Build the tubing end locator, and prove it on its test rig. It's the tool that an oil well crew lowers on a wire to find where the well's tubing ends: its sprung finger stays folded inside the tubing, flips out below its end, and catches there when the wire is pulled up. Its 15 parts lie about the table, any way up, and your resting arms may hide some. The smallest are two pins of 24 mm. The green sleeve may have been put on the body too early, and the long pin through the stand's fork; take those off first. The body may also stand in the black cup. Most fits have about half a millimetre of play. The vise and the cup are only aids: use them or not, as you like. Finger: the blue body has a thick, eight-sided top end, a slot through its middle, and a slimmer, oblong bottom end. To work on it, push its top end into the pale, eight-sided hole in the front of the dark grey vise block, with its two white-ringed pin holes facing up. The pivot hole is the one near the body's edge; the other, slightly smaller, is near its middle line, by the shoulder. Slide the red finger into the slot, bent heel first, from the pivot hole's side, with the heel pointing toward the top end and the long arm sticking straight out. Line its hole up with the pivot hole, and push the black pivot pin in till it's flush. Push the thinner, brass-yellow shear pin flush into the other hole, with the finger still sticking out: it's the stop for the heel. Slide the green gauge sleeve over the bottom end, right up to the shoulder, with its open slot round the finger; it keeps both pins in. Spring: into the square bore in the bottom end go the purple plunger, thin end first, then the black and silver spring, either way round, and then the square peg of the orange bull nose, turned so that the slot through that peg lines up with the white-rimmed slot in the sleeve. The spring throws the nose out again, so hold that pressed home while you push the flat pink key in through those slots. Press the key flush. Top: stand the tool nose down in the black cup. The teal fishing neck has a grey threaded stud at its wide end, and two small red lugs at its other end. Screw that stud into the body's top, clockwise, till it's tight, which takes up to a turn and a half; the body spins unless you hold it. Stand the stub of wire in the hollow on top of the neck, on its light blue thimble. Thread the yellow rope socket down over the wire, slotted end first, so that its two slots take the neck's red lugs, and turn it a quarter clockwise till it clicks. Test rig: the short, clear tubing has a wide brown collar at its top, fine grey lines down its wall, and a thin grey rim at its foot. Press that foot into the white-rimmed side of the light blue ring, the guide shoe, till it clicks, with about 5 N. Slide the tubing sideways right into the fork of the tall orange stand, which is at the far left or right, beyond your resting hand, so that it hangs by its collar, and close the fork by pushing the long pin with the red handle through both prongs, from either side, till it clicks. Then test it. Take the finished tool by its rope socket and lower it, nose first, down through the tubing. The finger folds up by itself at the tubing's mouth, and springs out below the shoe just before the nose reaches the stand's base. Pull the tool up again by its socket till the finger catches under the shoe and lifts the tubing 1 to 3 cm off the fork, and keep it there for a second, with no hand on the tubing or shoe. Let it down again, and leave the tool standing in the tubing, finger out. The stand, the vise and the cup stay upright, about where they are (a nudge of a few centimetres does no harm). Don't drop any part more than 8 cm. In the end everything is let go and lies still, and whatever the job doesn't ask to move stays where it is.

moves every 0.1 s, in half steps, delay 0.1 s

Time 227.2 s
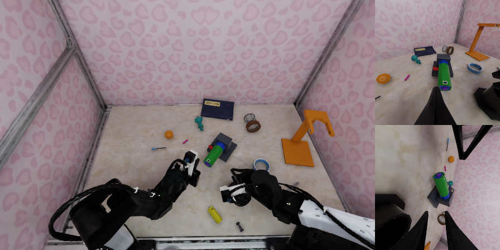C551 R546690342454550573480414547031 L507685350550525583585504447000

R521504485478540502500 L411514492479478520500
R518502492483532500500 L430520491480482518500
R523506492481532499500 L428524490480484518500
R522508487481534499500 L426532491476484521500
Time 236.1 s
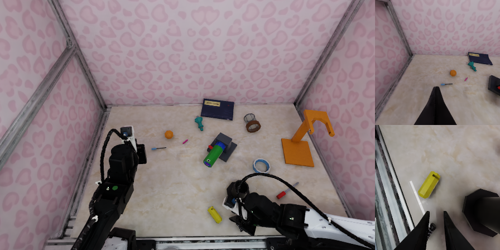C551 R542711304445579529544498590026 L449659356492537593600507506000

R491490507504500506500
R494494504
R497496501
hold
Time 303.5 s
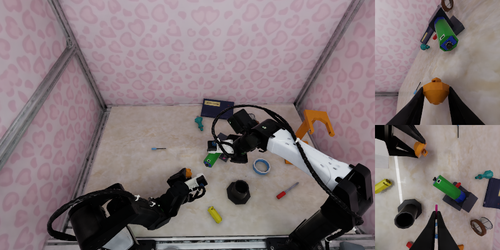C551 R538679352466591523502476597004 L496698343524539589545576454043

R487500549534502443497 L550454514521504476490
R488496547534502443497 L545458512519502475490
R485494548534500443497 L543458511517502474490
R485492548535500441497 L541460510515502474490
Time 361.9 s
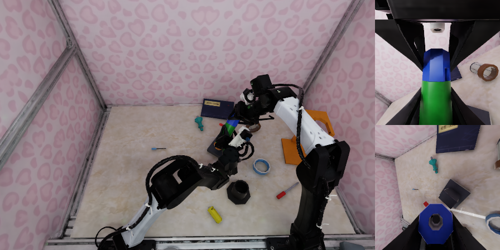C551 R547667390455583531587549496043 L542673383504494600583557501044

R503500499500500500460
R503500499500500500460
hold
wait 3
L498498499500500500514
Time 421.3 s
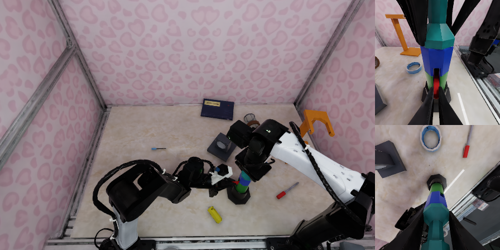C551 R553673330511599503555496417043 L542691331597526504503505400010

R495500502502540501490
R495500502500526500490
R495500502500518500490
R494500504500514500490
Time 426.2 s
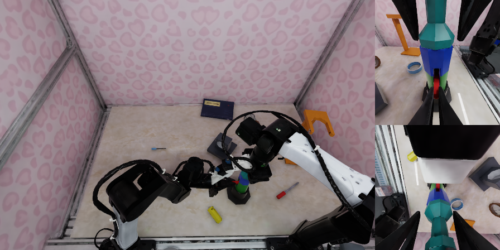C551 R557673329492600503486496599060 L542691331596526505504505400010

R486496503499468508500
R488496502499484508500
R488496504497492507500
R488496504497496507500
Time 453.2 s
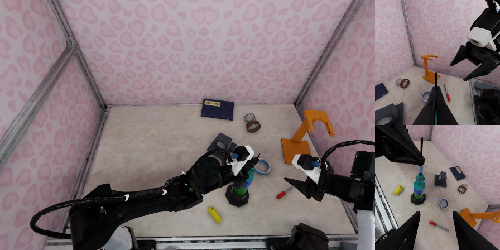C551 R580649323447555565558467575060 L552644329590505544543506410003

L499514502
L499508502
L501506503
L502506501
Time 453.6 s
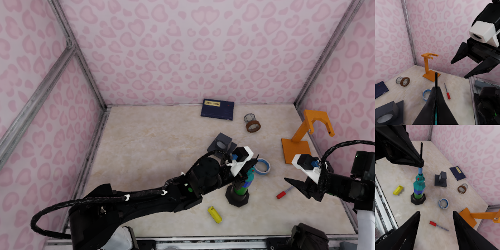C551 R580649323447555565558467575060 L551646329590506544544505410003

L502504501
L502504501
L502504501
L502504501
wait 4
L500502500
L500504500
L500506500499500502498
L500506500
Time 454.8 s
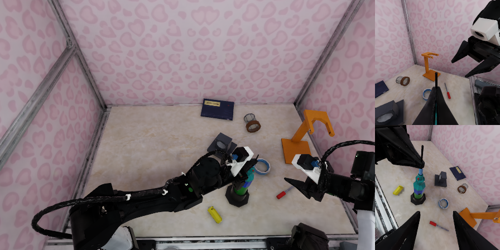C551 R580649323447555565558467575060 L551647329590507544544505410003

L498508499
L498510499
L500512500498500504498
L500508500
L500506500
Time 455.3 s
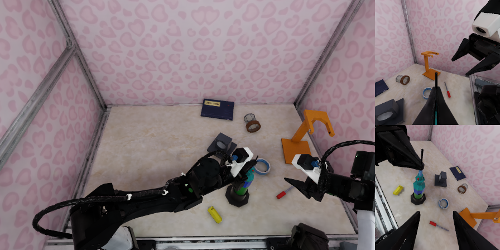C551 R580649323447555565558467575060 L551648329589508544544505410003

L500508500
L500508500
L500508500
L500504500
hold
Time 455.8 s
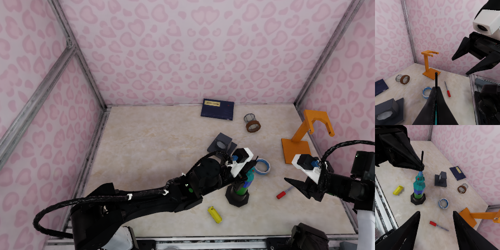C551 R580649323447555565558467575060 L551649329589509544544505410003

hold
L500502500500498500516
L500502500500500500516
L500500500500500500512
hold
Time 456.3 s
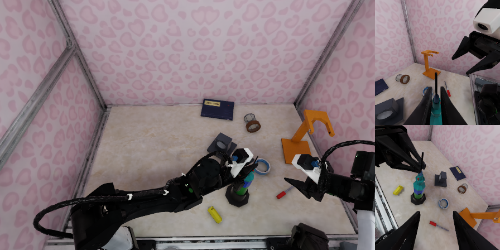C551 R580649323447555565558467575060 L551649329589509544544505410017

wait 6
L485480494
L473460487
L460450482500502504500
L453442477504504506500
L463470480505510515500
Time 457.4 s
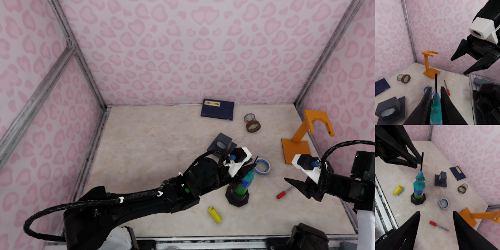C551 R580649323447555565558467575060 L548645327589510544543506410018

L475502481506514522500
L482532482510522534500
L484540476512528539500
L479536472515532543500
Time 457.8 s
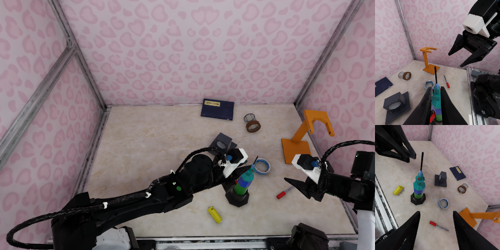C551 R580649323447555565558467575060 L544647326590520538537512408018

L479530466518534542500
L478526465518536540500
L476530464518538542500
L473534465518538542527
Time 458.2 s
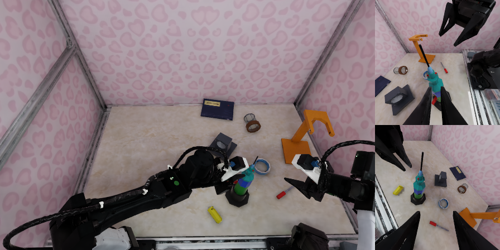C551 R580649323447555565558467575060 L541655324589538527519523405018

L473536465517538544527
L473546465516538545514
L472554467513536548500
L470560468513536548500
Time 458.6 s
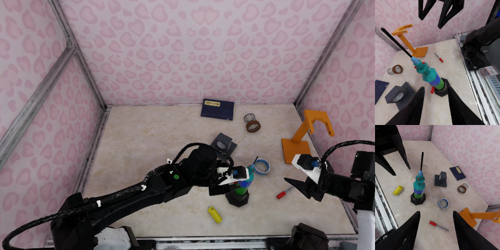C551 R580649323447555565558467575060 L538660321583554516498532405044

L468558468513536548500
L466556467513536548500
L466554467513536548500
L465554469513536548500
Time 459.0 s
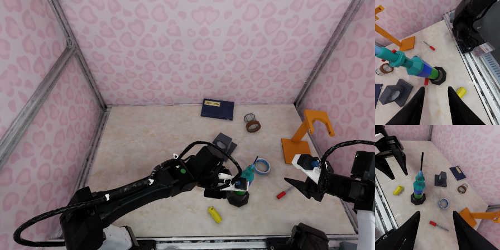C551 R580649323447555565558467575060 L535669319570570508476535409044

L464556466514536551500
L462556467514536551500
L458554470514534551500
L456552471514534551500
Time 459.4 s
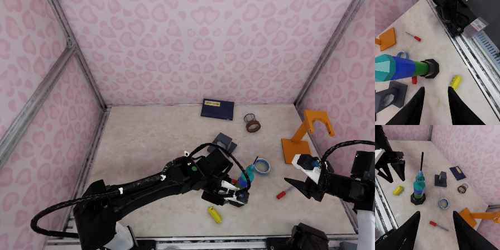C551 R580649323447555565558467575060 L533677316554584502453532418044

L455552473514534551500
L455552473513534553500
L452550474513534553500
L451550476513534553500
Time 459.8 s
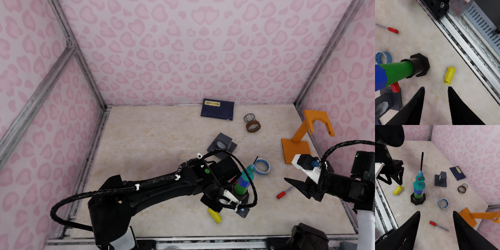C551 R580649323447555565558467575060 L530685313534594501435525429044

L450548475513532553500
L453544479512530550500
L458538481512526546500
L462528487510522539500
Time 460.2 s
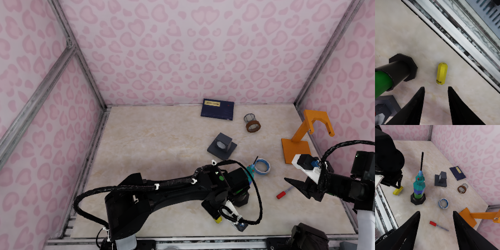C551 R580649323447555565558467575060 L528693309515599504420514441044

L467516491507516531500
L474508494504510523500
L483504495500506517500
L486506492498504514500
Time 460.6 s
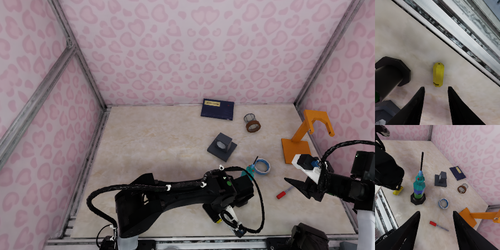C551 R580649323447555565558467575060 L528697309506600507416509447044

L489508491499504513500
L491508490499504513500
L495508491498504510500
L494504493498502510500
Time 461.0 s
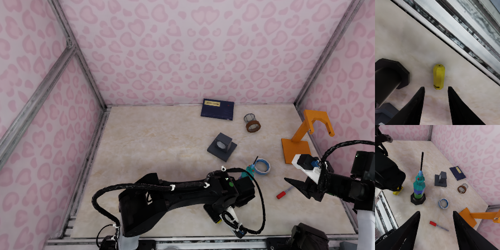C551 R580649323447555565558467575060 L529700309504600507415507447044

L492498493499502508500
L490494492499502508500
L489492491499502508500
L486492492498502510500
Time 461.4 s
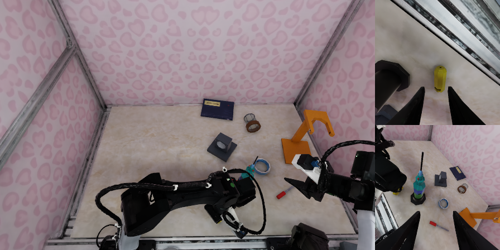C551 R580649323447555565558467575060 L529701309504600507415507447044

L486492492498502510500
L484494491498502510500
L480500492498502510500
L483502493499500508500
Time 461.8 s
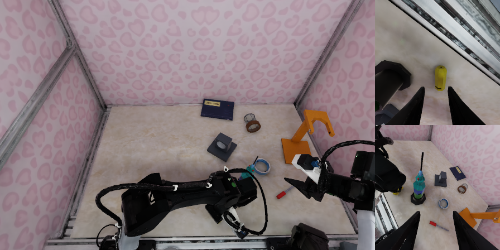C551 R580649323447555565558467575060 L530699308503600507415506448044

L488502497
L494502500
hold
hold
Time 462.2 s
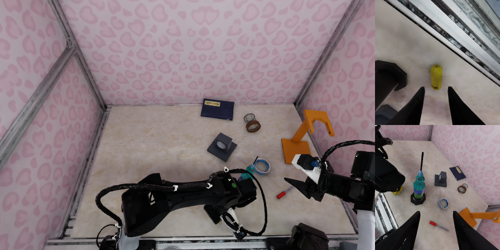C551 R580649323447555565558467575060 L528699308500600507414504448044

hold
L500520500
L499536497
L499548497497500501500
L499540497
L504532500
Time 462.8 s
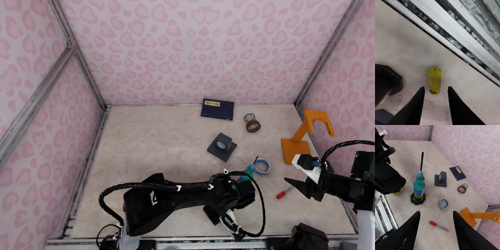C551 R580649323447555565558467575060 L527704308498600506414502448044

L506526500
L504528500
L503530499
L501526498
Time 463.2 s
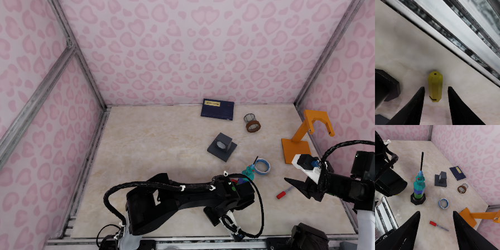C551 R580649323447555565558467575060 L528707308498600506414502448044

L503522499
L503522499
L501522498
L499520497
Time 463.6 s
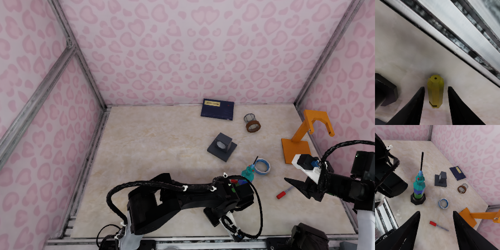C551 R580649323447555565558467575060 L528709308499600506414502448044

L499514497
L501510498
L501508498
L499508497
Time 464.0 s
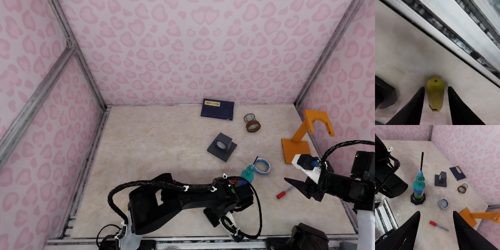C551 R580649323447555565558467575060 L528711308499600506414502448044

L499508497
L499506497
hold
hold
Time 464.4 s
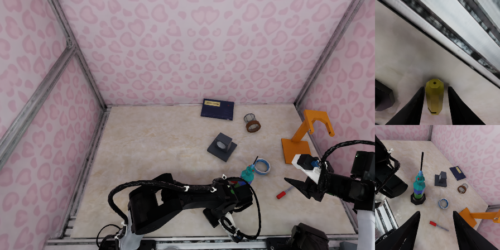C551 R580649323447555565558467575060 L528712308499600506414503448044

hold
L500500500500500500460
L500500500500500500460
L498500499500500500475
